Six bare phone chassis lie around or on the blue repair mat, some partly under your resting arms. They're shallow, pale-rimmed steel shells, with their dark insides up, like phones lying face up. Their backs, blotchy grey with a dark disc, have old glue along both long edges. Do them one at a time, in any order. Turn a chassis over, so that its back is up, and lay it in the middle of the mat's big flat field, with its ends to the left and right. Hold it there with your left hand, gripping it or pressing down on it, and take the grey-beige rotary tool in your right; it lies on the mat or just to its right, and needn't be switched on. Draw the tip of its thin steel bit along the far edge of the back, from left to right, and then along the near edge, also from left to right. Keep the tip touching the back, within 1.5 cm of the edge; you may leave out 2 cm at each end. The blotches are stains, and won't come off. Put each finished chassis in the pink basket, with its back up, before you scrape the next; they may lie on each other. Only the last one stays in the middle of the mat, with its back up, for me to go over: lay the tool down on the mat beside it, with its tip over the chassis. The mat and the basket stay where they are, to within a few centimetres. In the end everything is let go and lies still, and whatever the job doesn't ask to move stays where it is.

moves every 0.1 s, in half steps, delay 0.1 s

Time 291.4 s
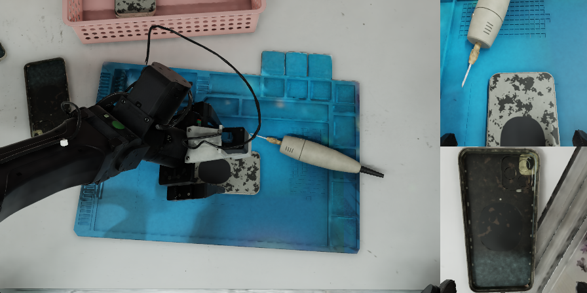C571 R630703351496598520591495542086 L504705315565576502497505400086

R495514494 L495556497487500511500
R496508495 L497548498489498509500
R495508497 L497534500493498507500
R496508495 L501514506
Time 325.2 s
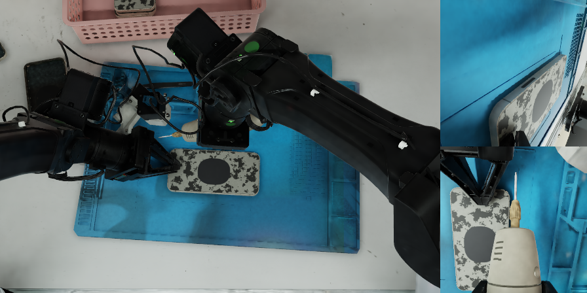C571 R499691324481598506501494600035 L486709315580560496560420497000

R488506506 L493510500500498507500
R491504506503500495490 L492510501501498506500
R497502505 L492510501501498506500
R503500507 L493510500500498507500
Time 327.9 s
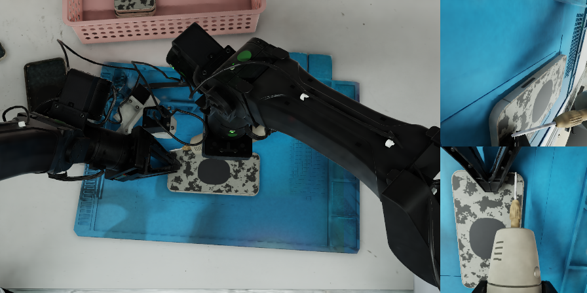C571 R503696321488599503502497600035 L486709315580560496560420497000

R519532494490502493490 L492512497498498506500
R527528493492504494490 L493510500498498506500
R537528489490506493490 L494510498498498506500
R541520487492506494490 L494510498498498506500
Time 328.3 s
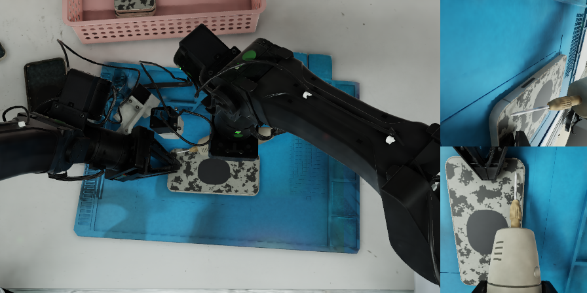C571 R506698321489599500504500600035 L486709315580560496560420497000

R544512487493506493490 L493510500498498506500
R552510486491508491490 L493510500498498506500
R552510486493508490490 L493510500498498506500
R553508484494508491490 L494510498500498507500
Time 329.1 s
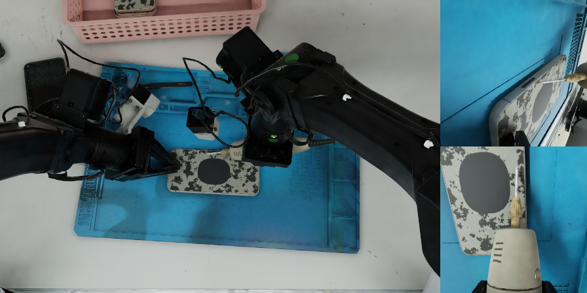C571 R520699319492600498514503599035 L486709315580560496560420497000

R549506483493508493490 L493510500500498507500
R550506482493508493490 L493510500500498507500
R550506482492510494490 L493510500500498507500
R548508480492510494490 L493510500501498506500
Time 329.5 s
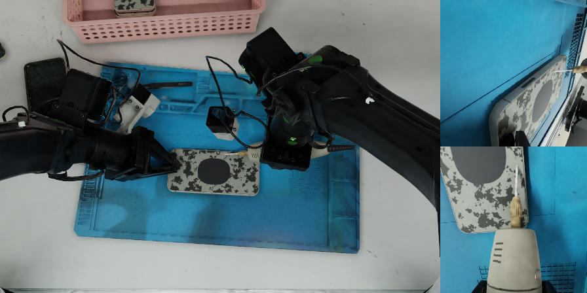C571 R527699317493600498519504598035 L486709315580560496560420497000

R548508480492510494490 L493510500501498506500
R547508479492510494490 L493510500500498507500
R549508479492510494490 L494510498498498506500
R541486477501508498490 L494510498498498506500
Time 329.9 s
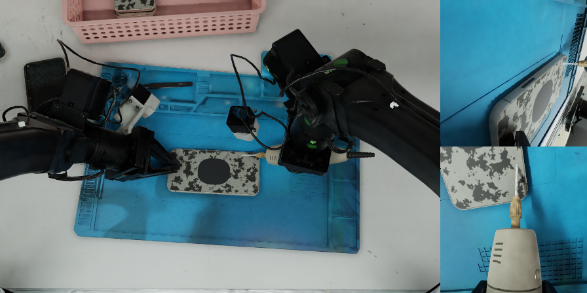C571 R533699316493600497525505597035 L486709315580560496560420497000

R531466478509504504490 L493510500498498506500
R489464470509492501490 L493510500498498506500
R454474468506482499490 L493510500498498506500
R436494462499476492490 L493510500500498507500
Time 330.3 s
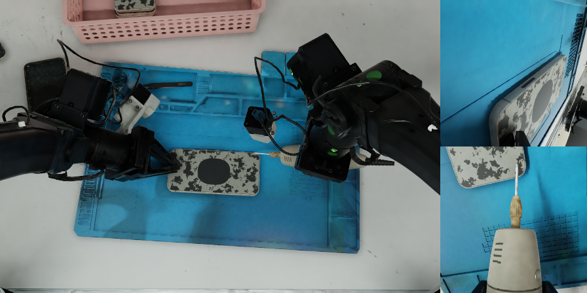C571 R536693313491600504524499597035 L486709315580560496560420497000

R422498462497474490490 L493510500501498506500
R420496468497478490490 L493510500501498506500
R425500471498480489490 L493510500498498506500
R423504477500482490490 L494510498498498506500
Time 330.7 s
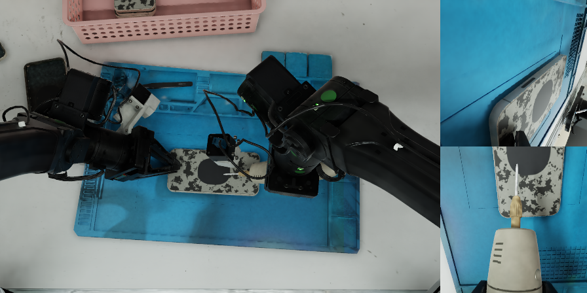C571 R522691307492600503508497600035 L486709315580560496560420497000

R422506481500482490490 L494510498498498506500
R423508487499484492490 L494510498498498506500
R423512494497486493490 L494510498498498506500
R431516500499490494490 L494510498498498506500
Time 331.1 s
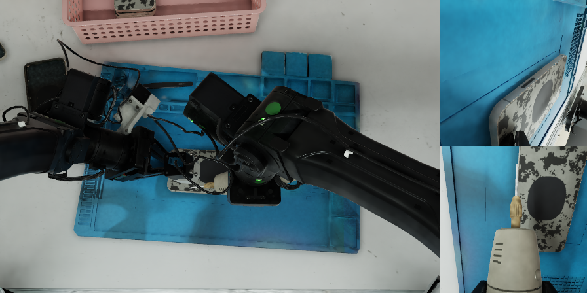C571 R510691304493600504498496600035 L486709315580560496560420497000

R440518504499492494490 L493510500498498506500
R450518504499492494490 L493510500498498506500
R459518503498494496490 L493510500498498506500
R466518500498496496490 L494510498500498507500
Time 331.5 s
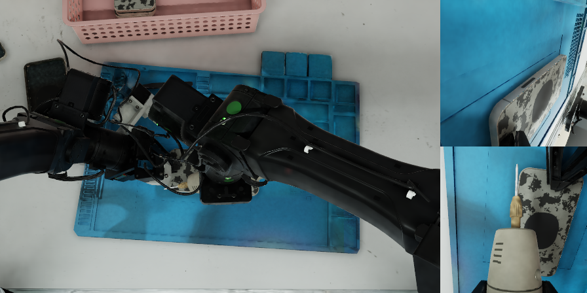C571 R501691306493600505494495600035 L486709315580560496560420497000

R470518498496496495490 L496510499501498506500
R471516499496496495490 L493510500501498506500
R471516499496496495490 L493510500498498506500
R474518499496496495490 L491512499498498506500
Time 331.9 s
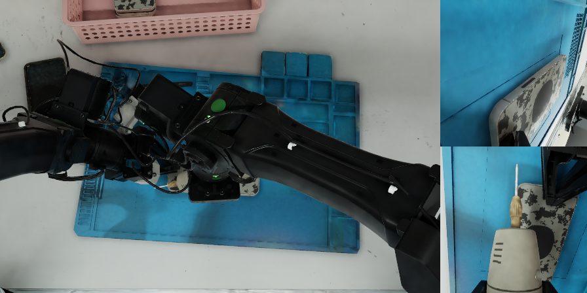C571 R498692306493600505493495600035 L486709315580560496560420497000

R473518496496496495490 L494510498498498506500
R477520494497496493490 L494510498498498506500
R483518493497496493490 L494510498498498506500
R487518494496496495490 L493510500498498506500
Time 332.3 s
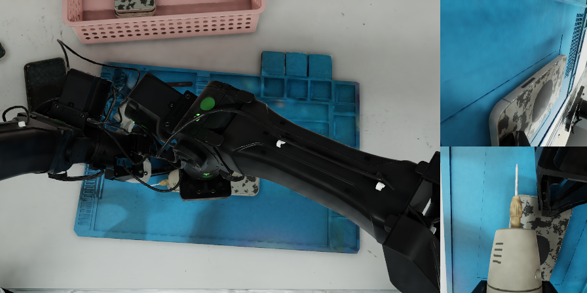C571 R495692307493600505491494599035 L486709315580560496560420497000

R491516496496498495490 L493510500498498506500
R492516497496498495490 L494510498498498506500
R492516497496498495490 L494510498500498507500
R492516497496498495490 L493510500501498506500
R493516495 L493510500500498507500
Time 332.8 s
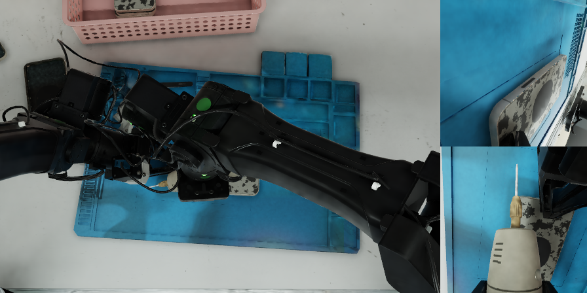C571 R495693307494600504491495599035 L486709315580560496560420497000

R496510495 L493510500498498506500
R495502497 L494510498498498506500
L493510500500498507500
L493510500500498507500
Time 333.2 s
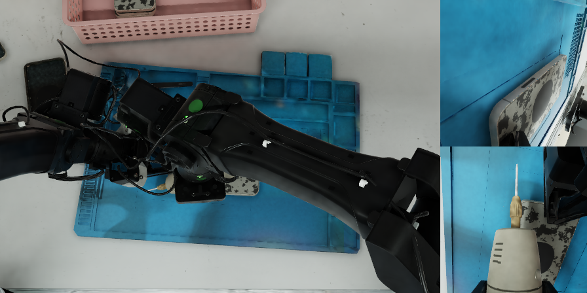C571 R494694306495600504490496599035 L486709315580560496560420497000

L493510500498498506500
L493510500500498507500
L493510500500498507500
L493510500501498506500
R527508507498506496490 L492510501500498507500
R554516517496514492490 L493510500500498507500
R558516515496514492490 L494510498498498506500
R554512514496514495490 L493510500501498506500
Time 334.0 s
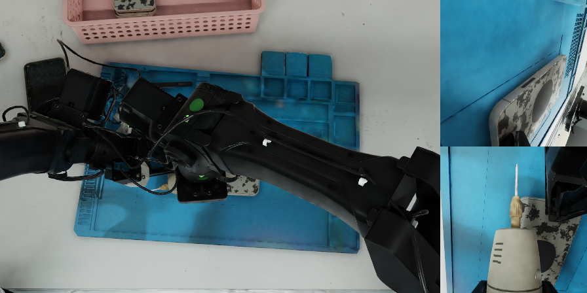C571 R497696307497600502492498600035 L486709315580560496560420497000

R532498510500508500490 L493510500500498507500
R517490504 L493510500498498506500
R509486504 L493510500498498506500
R509484504 L493510500500498507500
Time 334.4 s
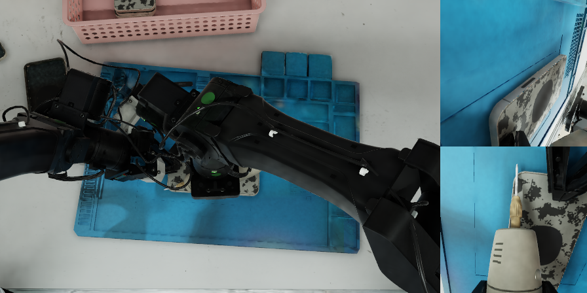C571 R501698307500600500495500600035 L486709315580560496560420497000

R509484504 L493510500500498507500
R509486504 L493510500500498507500
R508486506 L493510500501498506500
R504490505 L493510500501498506500
R508504503500502497490 L493510500500498507500
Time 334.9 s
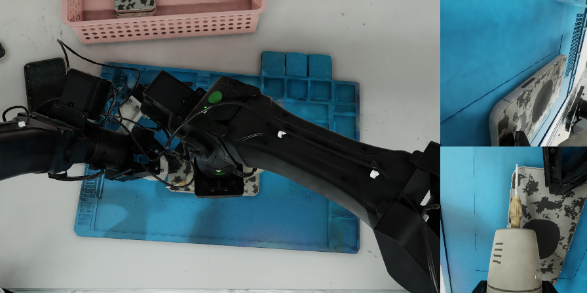C571 R502696308499600501496499600035 L486709315580560496560420497000

R513516499496502495490 L492510497498498506500
R520524497494504491490 L491510499498498506500
R524528497494504491490 L493510500498498506500
R530524496494504491490 L494510498498498506500
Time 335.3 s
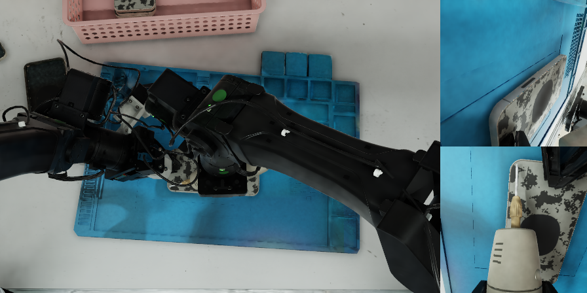C571 R504697308500600500498500600035 L486709315580560496560420497000

R535520496494506491490 L494510498500498507500
R545516493494506491490 L493510500501498506500
R555514488494508488490 L493510500500498507500
R561512487495508487490 L493510500498498506500
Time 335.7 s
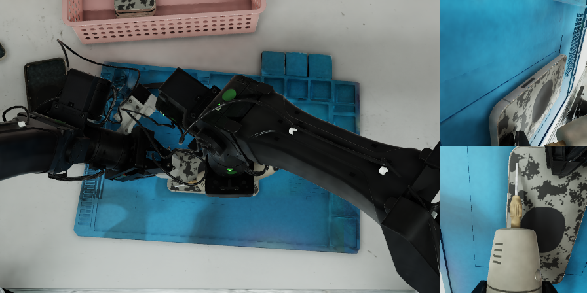C571 R508699308499600498501502600035 L486709315580560496560420497000

R561510487495508487490 L494510498498498506500
R559506486494508488490 L493510500498498506500
R559506486494508488490 L493510500500498507500
R558504485495508489490 L493510500500498507500
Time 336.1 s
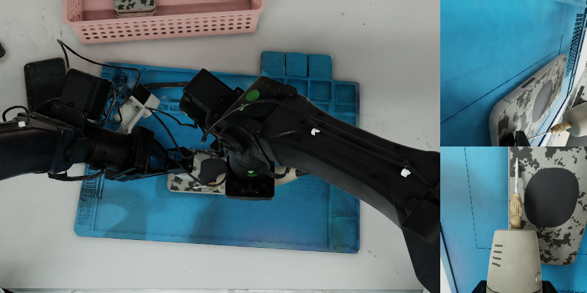C571 R516699306502600496506504600035 L486709315580560496560420497000

R555504485495508489490 L493510500501498506500
R553504484495508489490 L493510500500498507500
R552504486494508491490 L493510500498498506500
R555504485494510491490 L493510500498498506500
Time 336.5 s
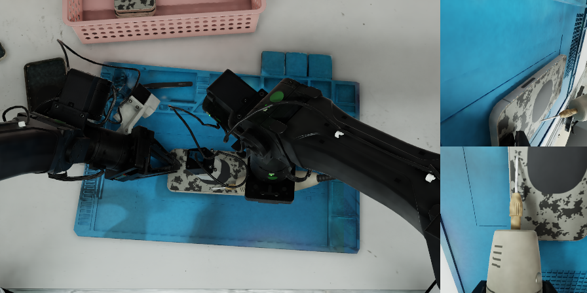C571 R522699305503600495510504599035 L486709315580560496560420497000

R555504485494510491490 L493510500500498507500
R554504482494510491490 L494510498501498506500
R553504481494510491490 L493510500501498506500
R553504481496510492490 L493510500498498506500
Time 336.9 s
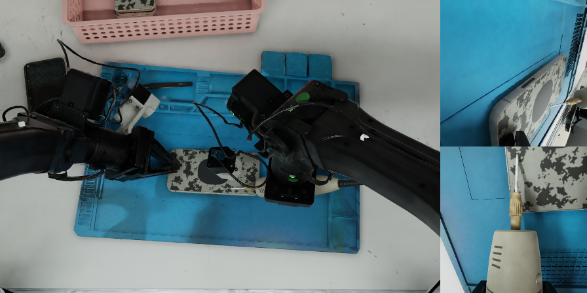C571 R530699304505600494516505599035 L486709315580560496560420497000

R553504481496510492490 L492510497498498506500
R544484483503508500490 L494510498498498506500
R534464483510506507490 L494510498498498506500
R520474507513506519490 L494510498498498506500
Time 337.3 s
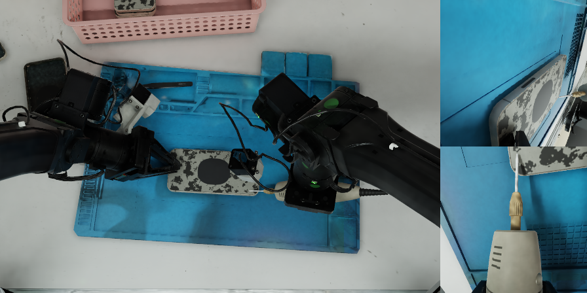C571 R537697302503600496521503598035 L486709315580560496560420497000

R511496530513508526490 L493510500498498506500
R504524550507508532490 L493510500498498506500
R493532559508504537490 L493510500500498507500
R481530565513502544490 L494510498501498506500
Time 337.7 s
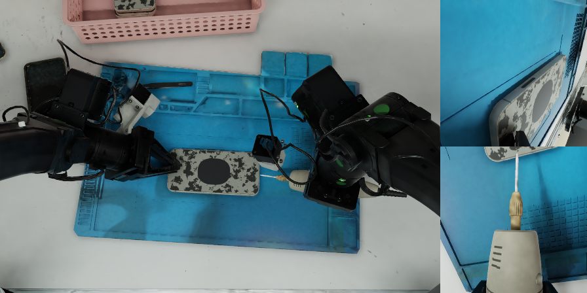C571 R542697307489599502530501595035 L486709315580560496560420497000

R477530567516500546490 L493510500500498507500
R473536562514498542490 L493510500498498506500
R472536556513496536490 L491510499498498506500
R472536546511496533490 L493510500498498506500
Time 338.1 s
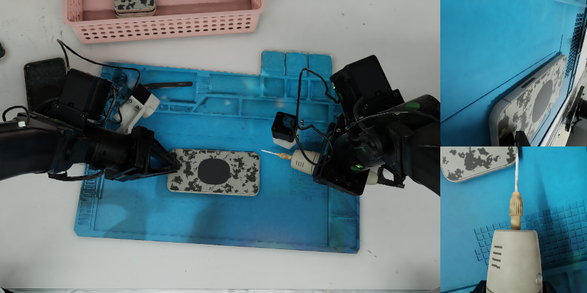C571 R542702315472595510535501594035 L486709315580560496560420497000

R474532536509496526490 L494510498500498507500
R476522530508494520490 L494510498500498507500
R479520527507494517490 L493510500501498506500
R482520522506496516490 L493510500500498507500
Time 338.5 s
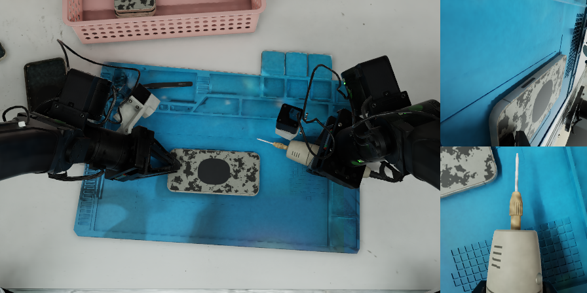C571 R540705319463592514535500594035 L486709315580560496560420497000

R487524515502496514490 L493510500498498506500
R487524515501496513490 L494510498498498506500
R487524515501496513490 L493510500500498507500
R486522512502496511490 L493510500500498507500
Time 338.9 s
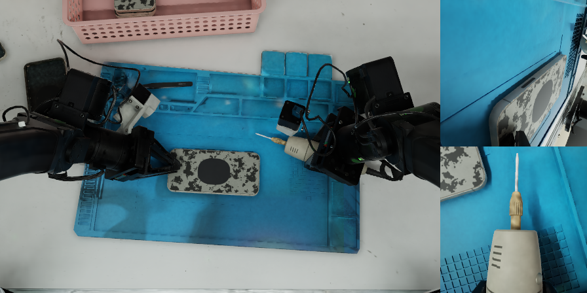C571 R540708321459590515536501593035 L486709315580560496560420497000

R487518508500496510490 L493510500498498506500
R487512505500496507490 L492510501500498507500
R489510505500496507490 L493510500500498507500
R490510503499496504490 L493510500501498506500
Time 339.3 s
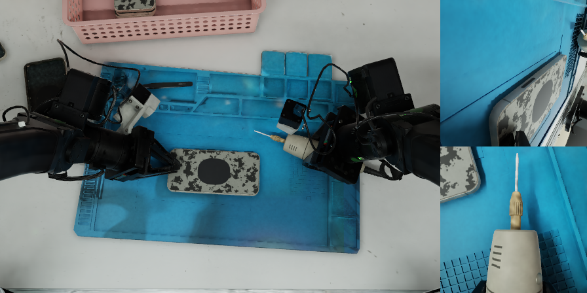C571 R539709322457589516536500593035 L486709315580560496560420497000

R492512501499496504490 L493510500501498506500
R493510500 L493510500500498507500
R494506498 L492510497498498506500
R496502499 L492510497498498506500
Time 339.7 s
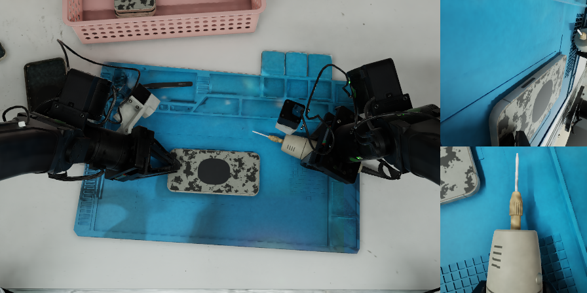C571 R539710322456588516535501594035 L486709315580560496560420497000

L493510500498498506500
L494510498498498506500
L494510498498498506500
L493510500500498507500
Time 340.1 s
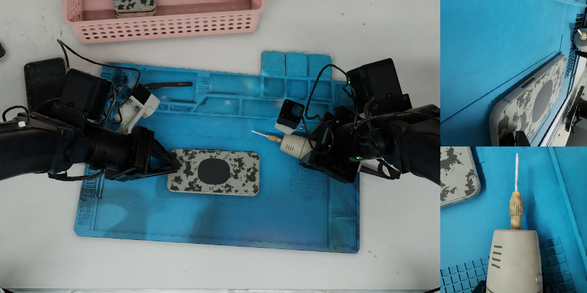C571 R538710322455588516535501594035 L486709315580560496560420497000

R500500500498500499524 L493510500500498507500
R500500500498500499524 L493510500500498507500
R500500500498500499522 L493510500500498507500
L493510500501498506500
L493510500501498506500
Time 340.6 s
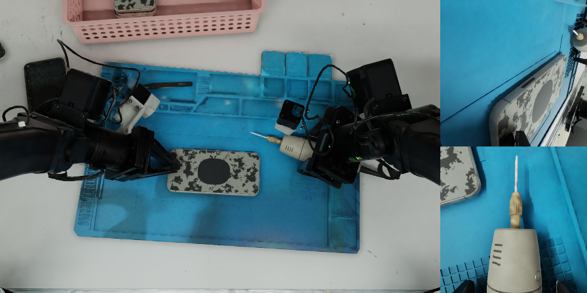C571 R538710322455588515535501594058 L486709315580560496560420497000

L493510500500498507500
R502468501 L483482500498498506500
R502440501 L473454500498498506500
R510398503502500501528 L473420500510506507540
R522370501504500501528 L477390501520514502540
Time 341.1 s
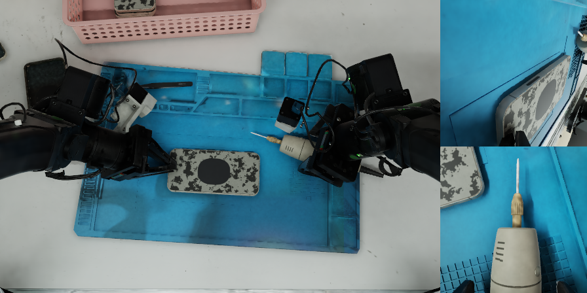C571 R538705323455588514534502594072 L482708316576565496565424500014

R542380493502500501515 L500398500528524495540
R559406483 L511426495529528494540
R567432472491498499500 L516458487526528494540
R562444468491496499500 L524464487532532493521
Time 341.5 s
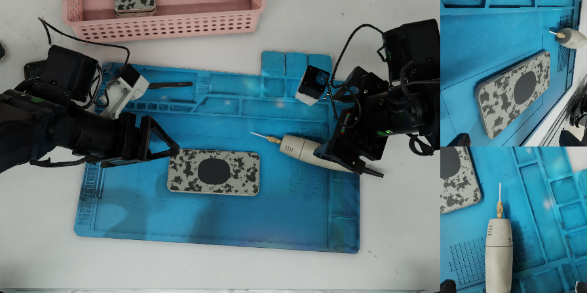C571 R545688325455587519537499593086 L481699317574567498566426487074

R556442473496494499500 L533456494540538492505
R533456477498492499500 L540450502549540490500
R516470482500494500500 L541446507551542490500
R501484481499494502500 L541444507554542489500
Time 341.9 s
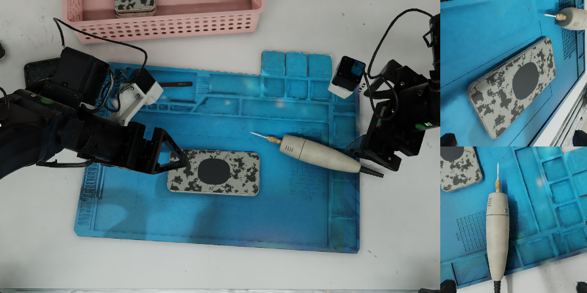C571 R553682323456588515536502593086 L484699315571570495565433464086

R499486487 L543442509555542488500
R497484493 L541442507555542488500
R498484496 L543440511555542488500
R498484499 L545438512555542488500
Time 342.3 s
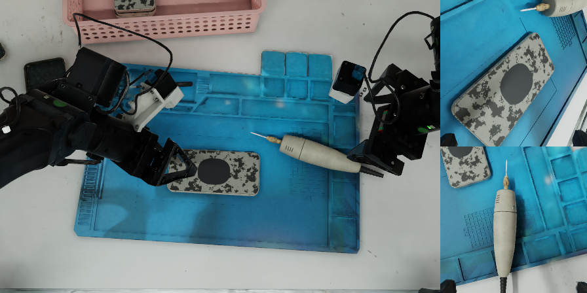C571 R553682322455588513534504594086 L488698314568573496557443441086

R500488500 L547438514556542486500
R502494501 L545438512556544486500
L545438512556544486500
L548434512556544486500
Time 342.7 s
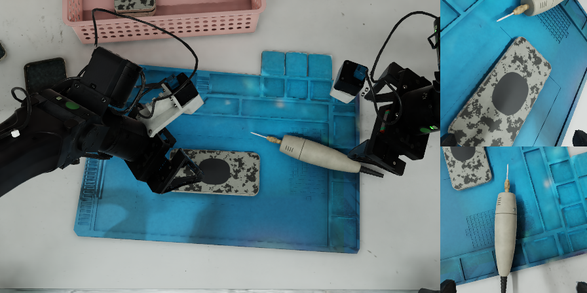C571 R553680322454588514534502594086 L492696315566575498546458422086

L549434510556544486500
L547434509556544486500
L546434511555544485500
L548440512555544485500
